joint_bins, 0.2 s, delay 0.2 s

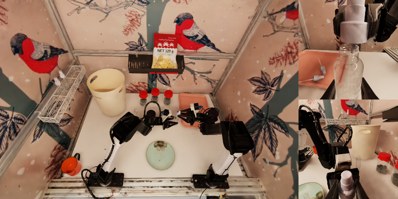R joints 1 103 39 80 -81 16, 332 -128 226, 13 99 5, 99 -13 -1, 25. L joints -37 128 62 69 48 -1, 337 -116 142, 7 -100 0, -100 -7 0, 35. Camera -153 78 916, 66 -1 -75, 1 -100 3

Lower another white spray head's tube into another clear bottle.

128 128 128 128 128 128 28 128 128 128 128 128 128 37
